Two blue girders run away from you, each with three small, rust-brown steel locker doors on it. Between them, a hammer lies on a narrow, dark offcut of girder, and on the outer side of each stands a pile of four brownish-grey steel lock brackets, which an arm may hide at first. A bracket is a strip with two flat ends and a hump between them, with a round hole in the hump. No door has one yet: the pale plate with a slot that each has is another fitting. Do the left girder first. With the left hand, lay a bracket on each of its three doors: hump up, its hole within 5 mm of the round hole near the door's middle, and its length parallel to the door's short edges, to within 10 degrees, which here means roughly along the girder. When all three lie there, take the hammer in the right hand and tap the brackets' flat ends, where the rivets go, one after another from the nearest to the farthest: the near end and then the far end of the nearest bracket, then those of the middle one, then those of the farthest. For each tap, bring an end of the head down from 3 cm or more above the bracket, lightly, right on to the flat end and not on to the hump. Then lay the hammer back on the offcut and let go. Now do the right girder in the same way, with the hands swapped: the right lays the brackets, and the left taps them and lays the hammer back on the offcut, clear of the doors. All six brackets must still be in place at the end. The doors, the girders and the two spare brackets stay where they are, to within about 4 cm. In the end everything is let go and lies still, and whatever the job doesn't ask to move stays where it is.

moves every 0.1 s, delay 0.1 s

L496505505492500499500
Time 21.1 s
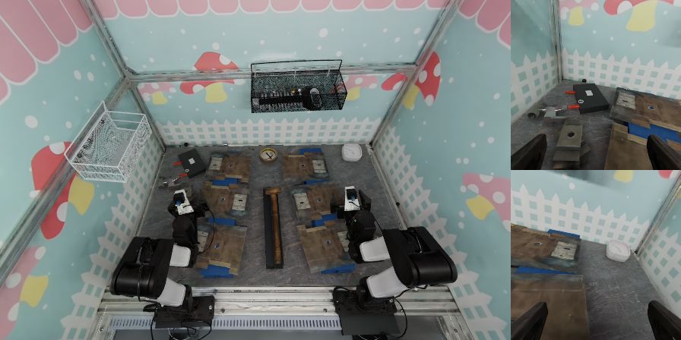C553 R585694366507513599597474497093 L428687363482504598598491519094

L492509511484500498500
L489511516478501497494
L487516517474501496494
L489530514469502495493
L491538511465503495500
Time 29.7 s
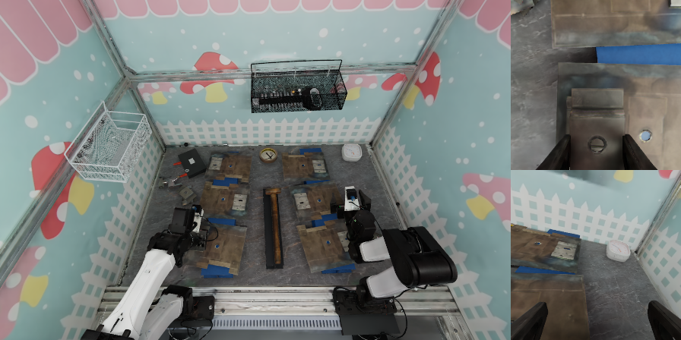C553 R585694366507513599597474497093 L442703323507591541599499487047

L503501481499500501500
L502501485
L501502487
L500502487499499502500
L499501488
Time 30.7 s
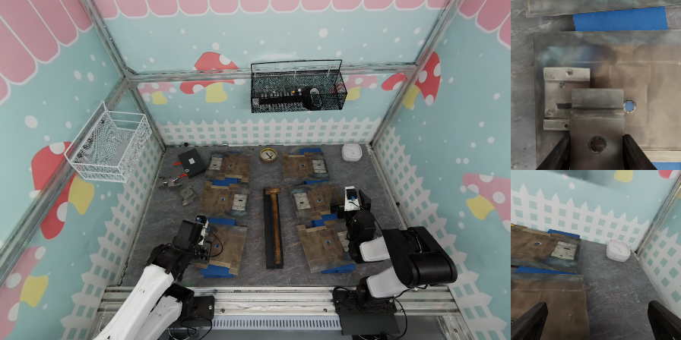C553 R585694366507513599597474497093 L446704314508591540599499483047

L496499498
L496499498
L497499498
L497499499
L498500499
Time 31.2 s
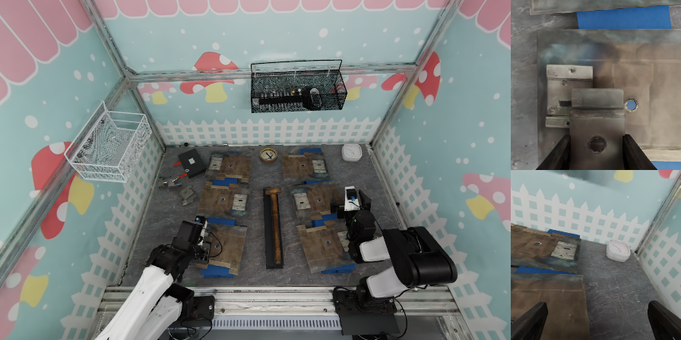C553 R585694366507513599597474497093 L445704314506591540599500485047

hold
hold
hold
hold
L512502505
L521503509
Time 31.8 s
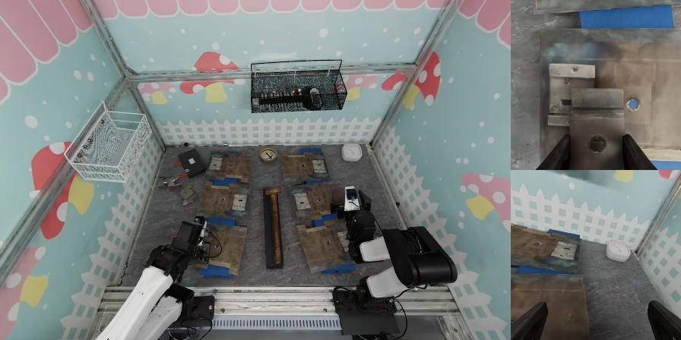C553 R585694366507513599597474497093 L445704314506591541599501485047

L526502513501501499500
L520500516502498499500
L517497518505497498500
L515496517506497497500
L515496517506498497500
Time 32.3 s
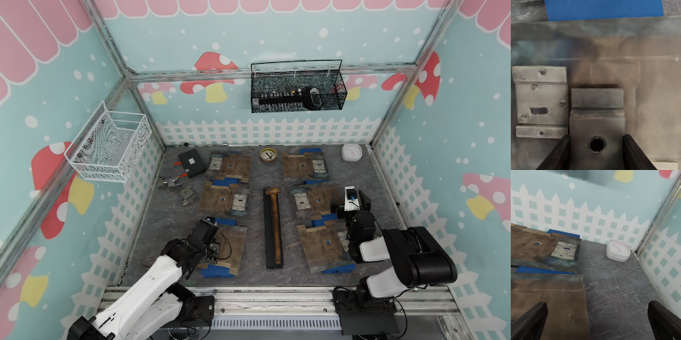C553 R585694366507513599597474497093 L452708314504593536598502482047

L513497515505498497500
L511498513504498498500
L509499511504498498500
L507501510504499498500
L506504509503499498500
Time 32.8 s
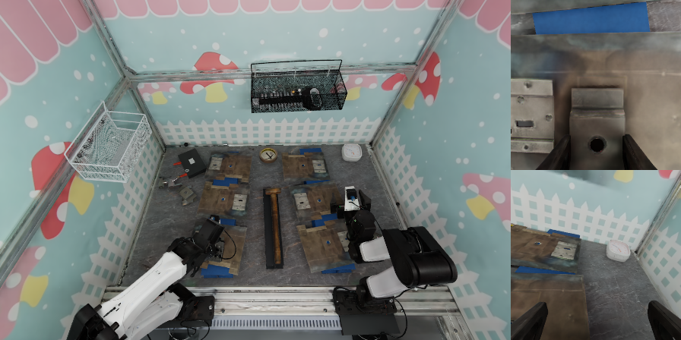C553 R585694366507513599597474497093 L455709317505592538599501483047

L504504507
L504502505
L504499505
L503499505
L502499504
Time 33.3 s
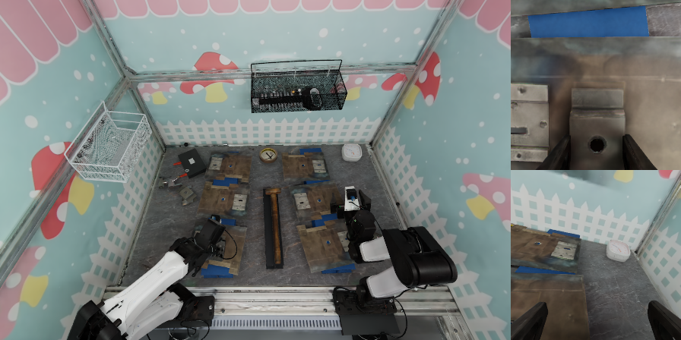C553 R585694366507513599597474497093 L456710318506592539599501484047

L502499504
L502500503
L501500502
hold
hold
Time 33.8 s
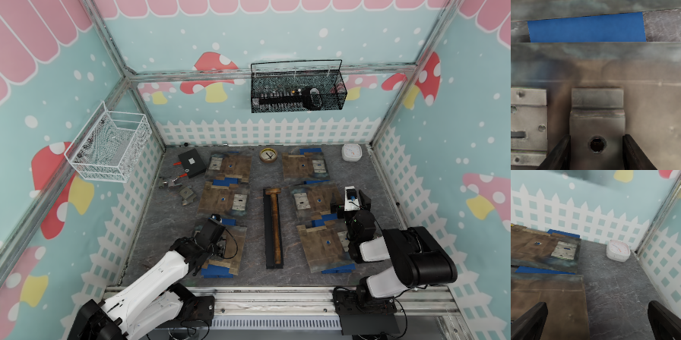C553 R585694366507513599597474497093 L456710319506591540599500484047

hold
hold
L500500500500500501520
L500500500500500501520
L500500500500500500513
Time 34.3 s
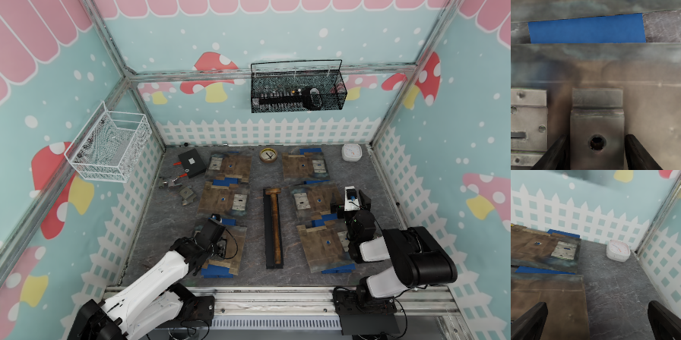C553 R585694366507513599597474497093 L456710319506591540599501484060

hold
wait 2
L500483500
L500467500
L493461511500495500500
L485464521500489500500
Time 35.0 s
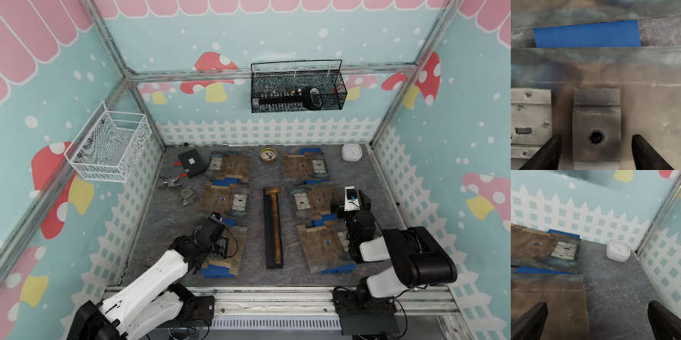C553 R585694366507513599597474497093 L457705320506591541599500484066

L478478521498487501500
L475490523496486502500
L475495526497486501500
L477496530499487500500
L478496534500487500500
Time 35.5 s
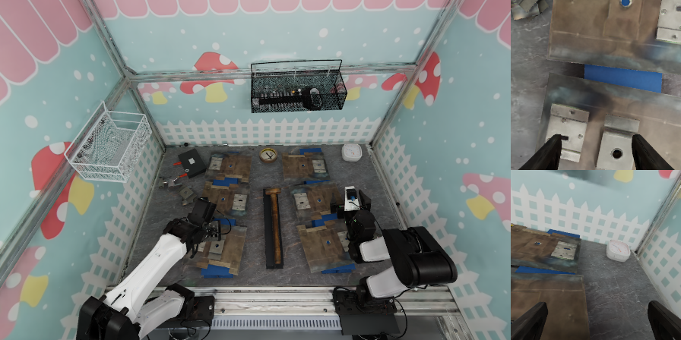C553 R585694366507513599597474497093 L448699330497592540600501505066

L479494539502487499500
L479493541503487499500
L478493542503486499500
L477493541503486499500
L477494540503485499500
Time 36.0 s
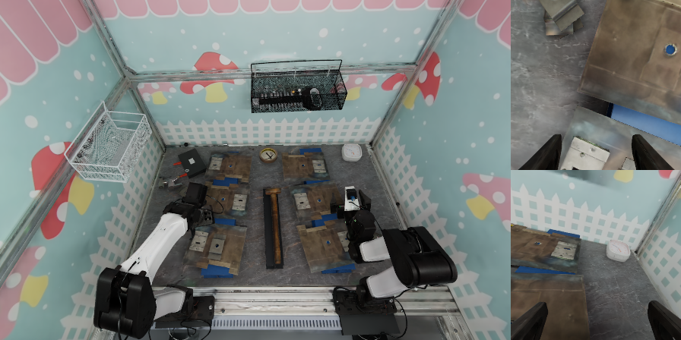C553 R585694366507513599597474497093 L439700343489592537597502524066

L475494540503484500500
L474495541503483500500
L474495540503484500500
L473496539502483500500
L472496538502483500500
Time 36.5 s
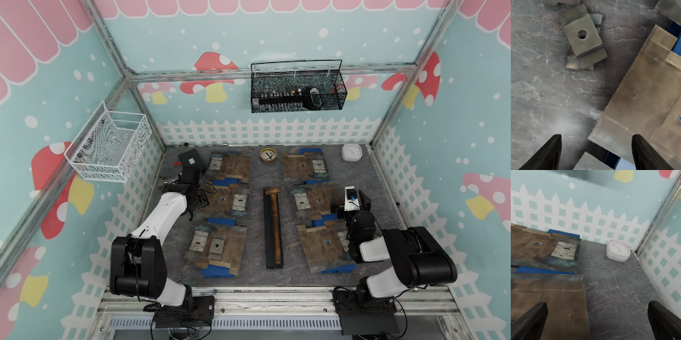C553 R585694366507513599597474497093 L430700358482592535590501543066

L473496536501483500500
L472501534500482501500
L473505531499482501500
L474508527498483501500
L480506515498487500500
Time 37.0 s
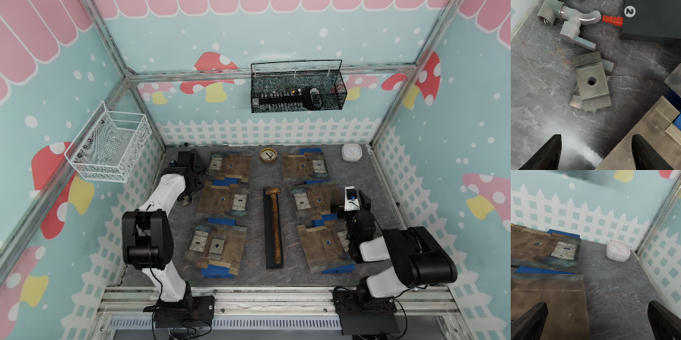C553 R585694366507513599597474497093 L421700375475591533580500560066

L483507510498488500500
L486508508498490500500
L486509510498490501500
L486511508498491501500
L487509505498492501500
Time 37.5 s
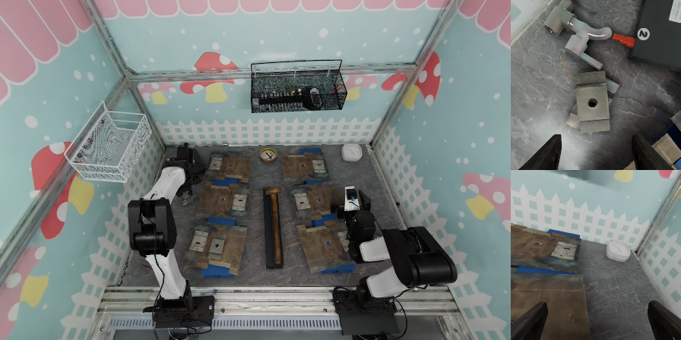C553 R585694366507513599597474497093 L417704381471591530572500570066

L488506505498493501500
L489505505498494501500
L489505505498494501500
L489507503498495501500
L490506502497495501500
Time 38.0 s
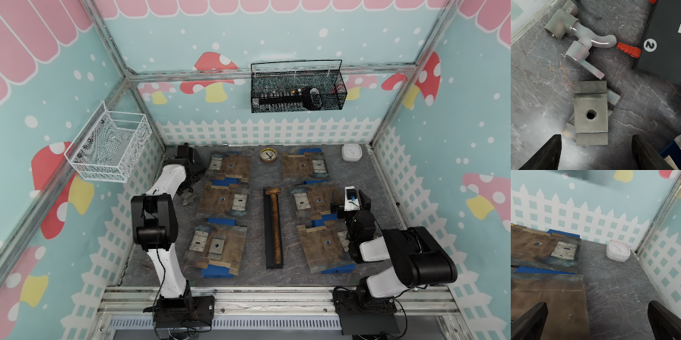C553 R585694366507513599597474497093 L414706384469591528567500574066

L492505500498496500500
L493502500498497500500
L494501498498498501500
L494501498
L494502498
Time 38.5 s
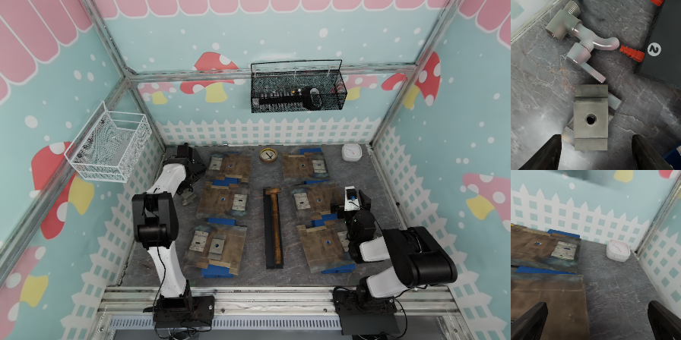C553 R585694366507513599597474497093 L414707384469591527565500576066

L495502498
L496502498
L498502498
hold
hold
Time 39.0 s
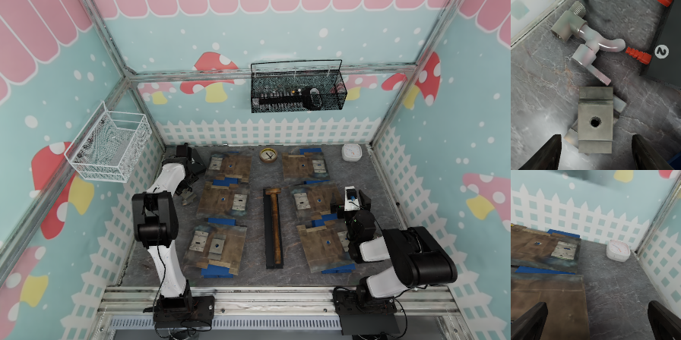C553 R585694366507513599597474497093 L412707384467591525564502577066

hold
L500508500
L500517500
L500517500
L500522499
L500521500
L500519501501501500500
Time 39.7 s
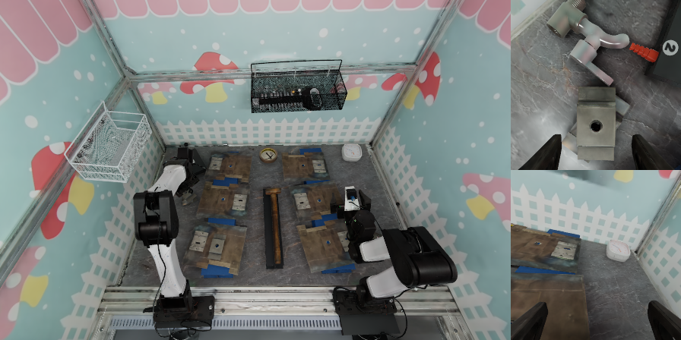C553 R585694366507513599597474497093 L412711384467591525564502577066

L500517501
L500515501
L500514500
L500514500
L500515499
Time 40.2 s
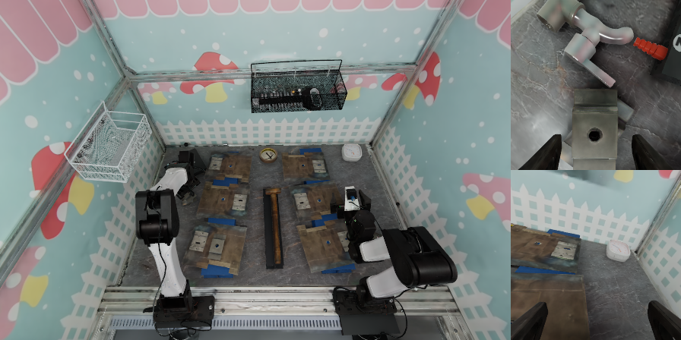C553 R585694366507513599597474497093 L412716384467591525564502577066

L500514499
L500511499
L500508499
L501506499
L501506498
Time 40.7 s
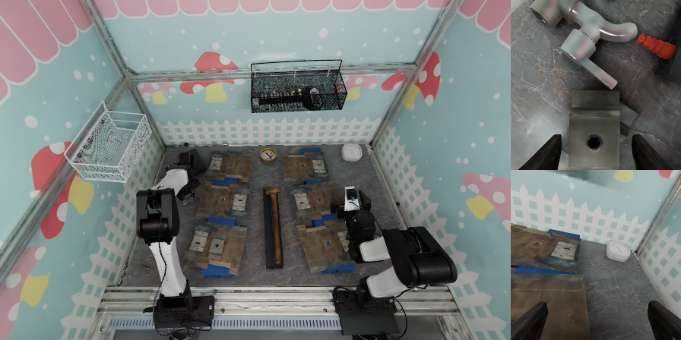C553 R585694366507513599597474497093 L412718384467591526564502577066

L501506498
L501506498
L501505498
L501503499
L501502500
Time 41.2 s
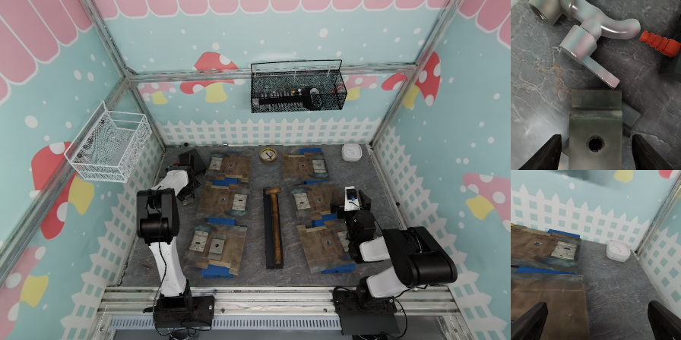C553 R585694366507513599597474497093 L412719384467591525564502577066

hold
hold
hold
hold
L501500499499501499476
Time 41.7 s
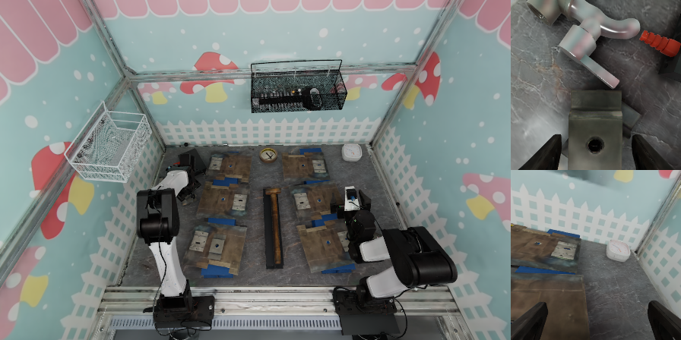C553 R585694366507513599597474497093 L412719384467591526564501577066

L501501499499501499476
L501500499499500499487
L500500499500500499495
L500500499500500499495
L501500499
L501489499500500499506
L501478499
L504464498500508499500
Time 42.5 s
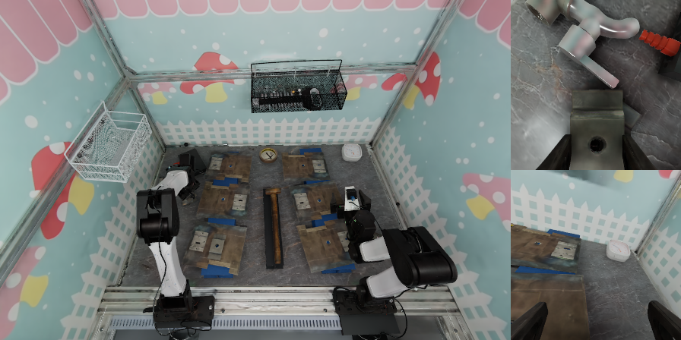C553 R585694366507513599597474497093 L412719383468591525565502576047

L506450499501516500500
L509439499503522500500
L512432501505525501500
L518441498506527501500
L524454493505528501500
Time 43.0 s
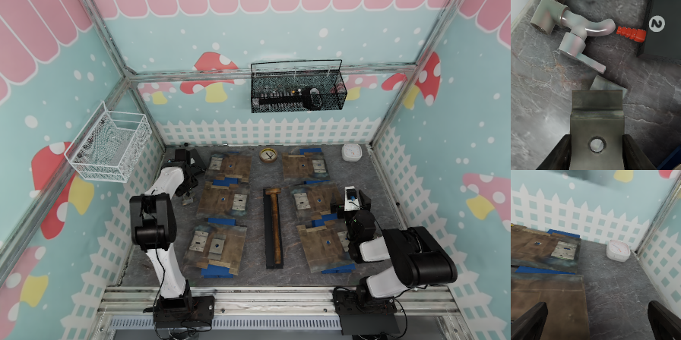C553 R585694366507513599597474497093 L414708381475593528578503562047

L533473486503529500500
L540486481502529500500
L546493481503529500500
L547493485505529500500
L533487496508521500500
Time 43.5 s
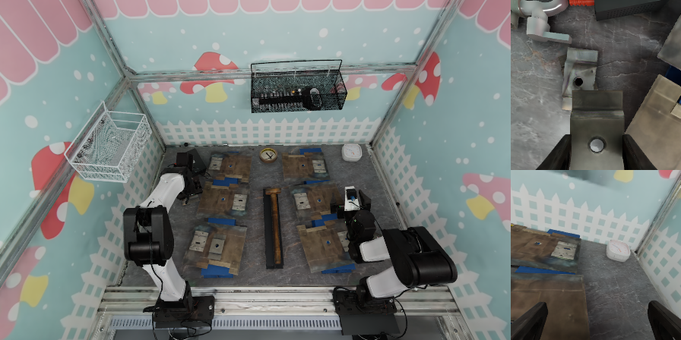C553 R585694366507513599597474497093 L426704372486594531594503533047

L529485499509519500500
L528485500509518499500
L528487497508517499500
L523485501508513499500
L521485503509512499500
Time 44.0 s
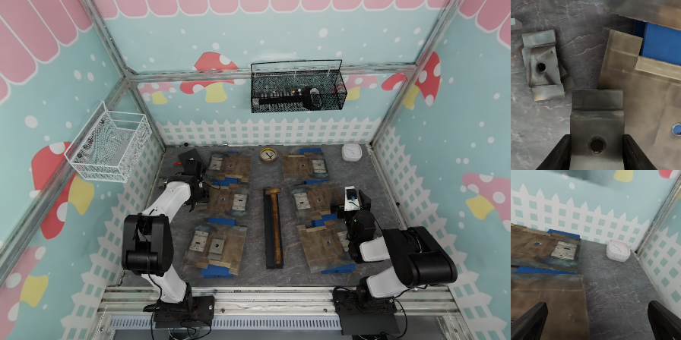C553 R585694366507513599597474497093 L436706367495594533599502511047

L518485503509510499500
L517486501508510499500
L517485502508509499500
L516484504508508499500
L515485504508507499500
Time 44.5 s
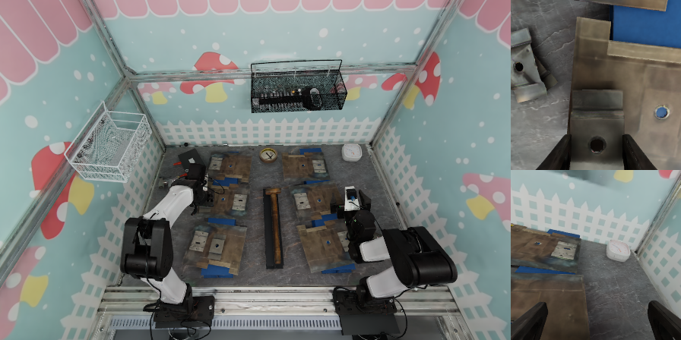C553 R585694366507513599597474497093 L441707365499594534600501500047

L515485504508507499500
L514485503507507499500
L512484504507506499500
L509484505507504499500
L508484506507503498500
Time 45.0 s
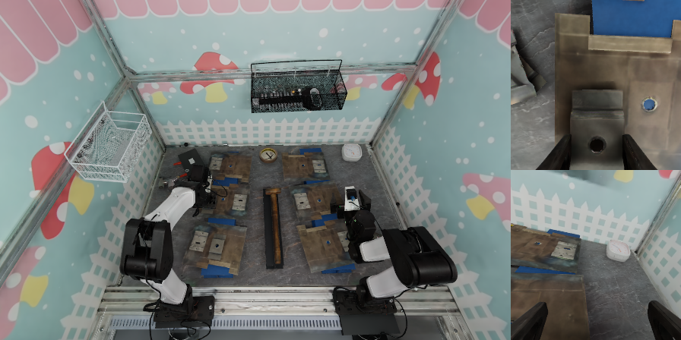C553 R585694366507513599597474497093 L443708364501594535600501494047

L507484506507502498500
L507484506507502498500
L506484506507501499500
L505486506507501499500
L504491505505501499500
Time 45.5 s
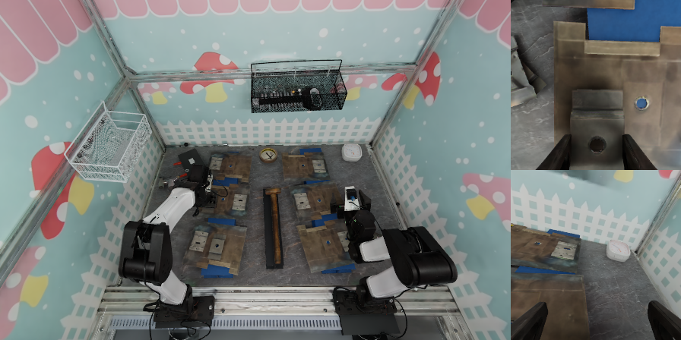C553 R585694366507513599597474497093 L445705364502593538600501492047

L501497502
hold
hold
hold
hold
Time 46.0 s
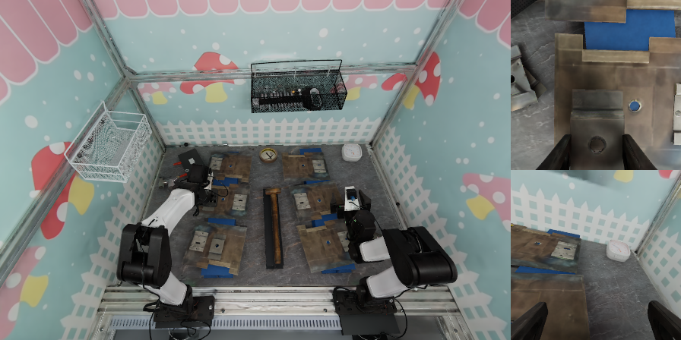C553 R585694366507513599597474497093 L445704365503591541600500491047

hold
L512503505
L521505509
L526506512500501500500
L521507514
L513507515500497501500
L509507513501496501500
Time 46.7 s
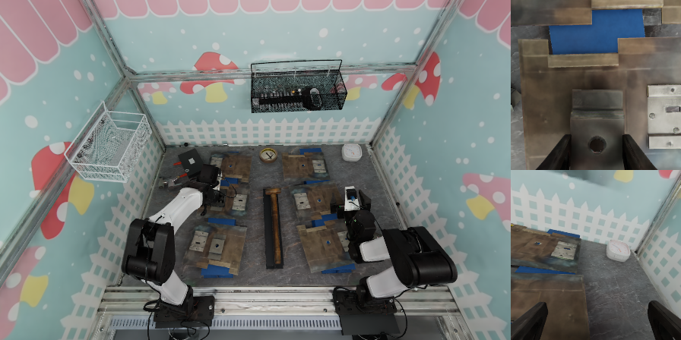C553 R585694366507513599597474497093 L454705366507591540599499486047

L507508513501496501500
L506508511500496501500
L505507511500496501500
L503508510500496501500
L502508510501496501500
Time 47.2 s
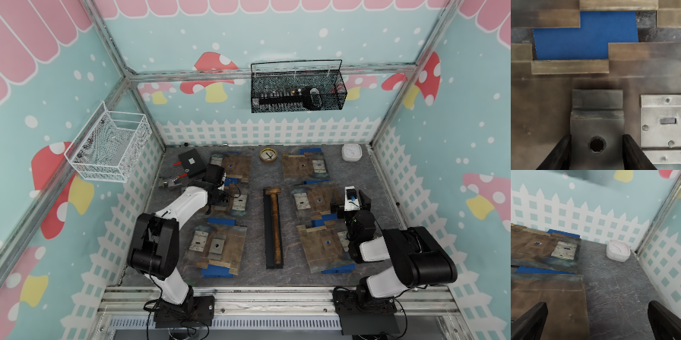C553 R585694366507513599597474497093 L457708368506591540599499487047

L501510509501497501500
L500509508500497502500
L499509505500497502500
L498508504499497502500
L498507503499497502500
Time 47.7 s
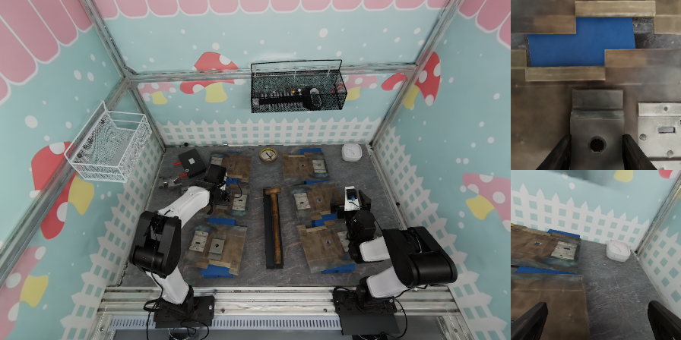C553 R585694366507513599597474497093 L459709370507591542599499487047

L497508502498497502500
L497507502498497502500
L497506502499497501500
L499502503
L499500502
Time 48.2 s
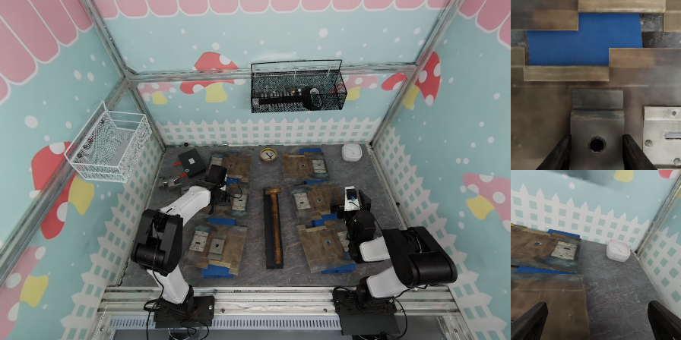C553 R585694366507513599597474497093 L458710370505591541599500489047

hold
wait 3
L499499502
L499497503
L499498503
L500498501
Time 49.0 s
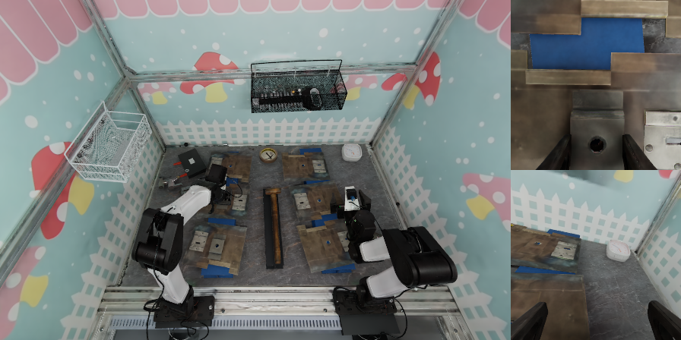C553 R585694366507513599597474497093 L458710371504591541600500490047

L500498499
L500498499
L500498499
L500498499
L499499498
L499500498
hold
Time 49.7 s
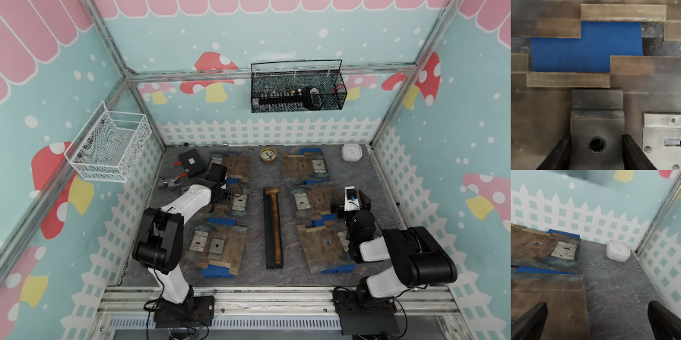C553 R585694366507513599597474497093 L458710371504591541600500490047

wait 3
L498499499500499500500
L497499498
L497499498
L498499498
L499499498
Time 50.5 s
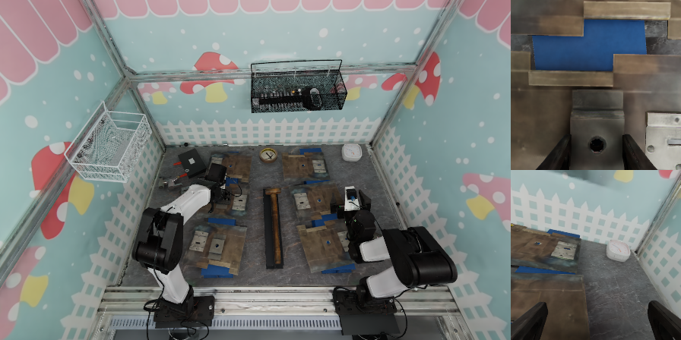C553 R585694366507513599597474497093 L457710371504591541600500491047

L499499498
L500499498
L500499498
L500499498
L500499498
L500499498
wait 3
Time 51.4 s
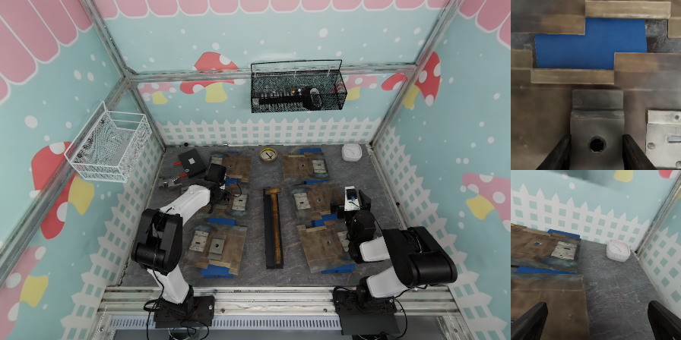C553 R585694366507513599597474497093 L457710371504591541600500491047

hold
L500500500500500500520
L500500500500500500520
L500500500500500500512
hold
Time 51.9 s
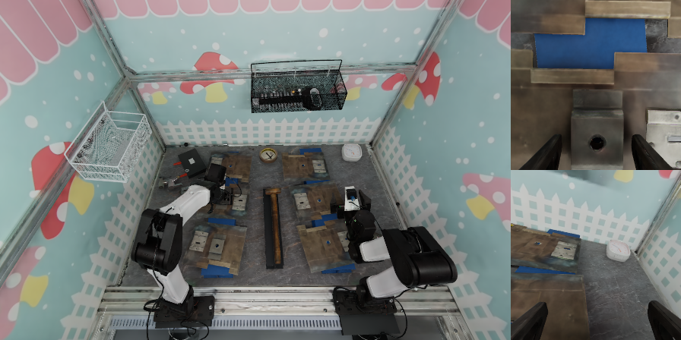C553 R585694366507513599597474497093 L457710371504591541600500491066

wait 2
L500484500
L500467500
L487463505501496500500
L474465511502493500500
L466479509500492501500
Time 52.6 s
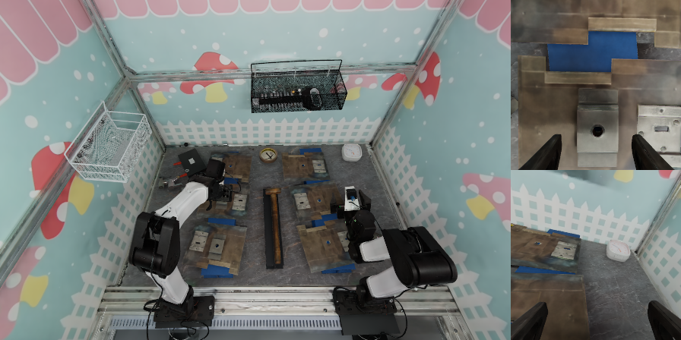C553 R585694366507513599597474497093 L456702371504591542600500492066

L460493509499491501500
L460498510499492501500
L464499512500493501500
L463499514501493501500
L463502516501494501500
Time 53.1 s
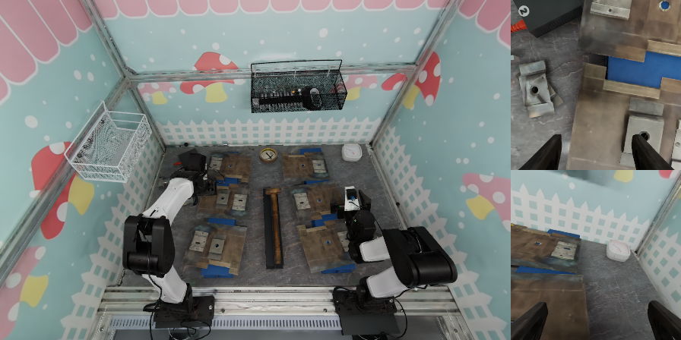C553 R585694366507513599597474497093 L440698374497590543600500507066

L465505516500494501500
L463510518500494501500
L465512518500494500500
L466512518501495500500
L477509516502497500500
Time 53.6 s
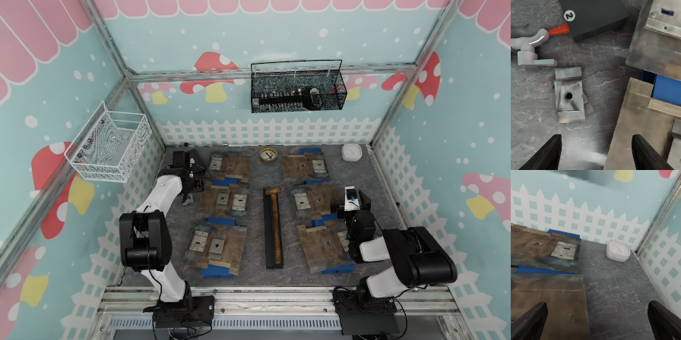C553 R585694366507513599597474497093 L425700377492591541598501519066

L483509516502498501500
L487510516502499501500
L485513516502498501500
L484513515
L486511514502498501500
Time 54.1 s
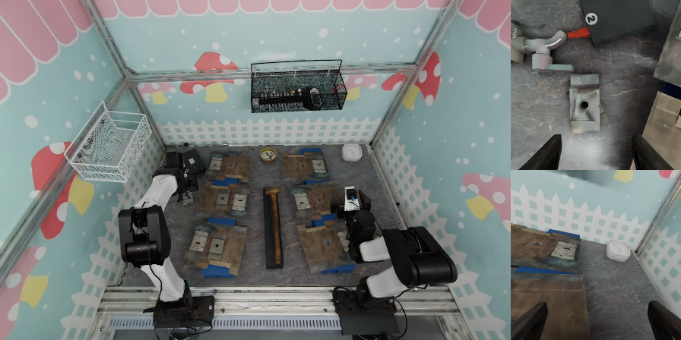C553 R585694366507513599597474497093 L418703379489590541597501524066

L488510512
L490510512501499500500
L489511511501499500500
L489512511501499500500
L491509511
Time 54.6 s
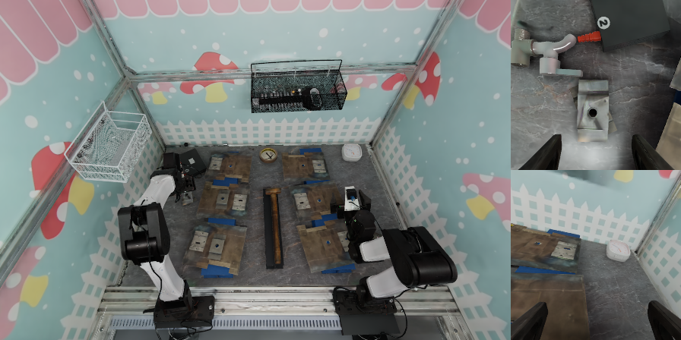C553 R585694366507513599597474497093 L414705381488590542596500527066

L494508510
L497507508
L497507508
L497507507
L498508507
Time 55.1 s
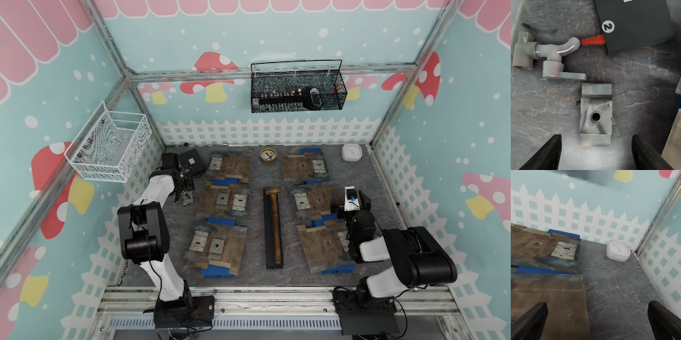C553 R585694366507513599597474497093 L413705382488590543596500528066

L498506506
L498502506
L499497505
L499496504
hold
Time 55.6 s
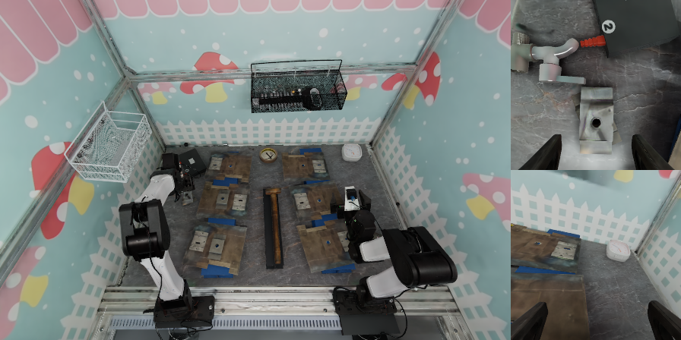C553 R585694366507513599597474497093 L413707383488590543596500527066

hold
L500501498
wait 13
L501512499
L501521498
L501521499
L501521502500501500500
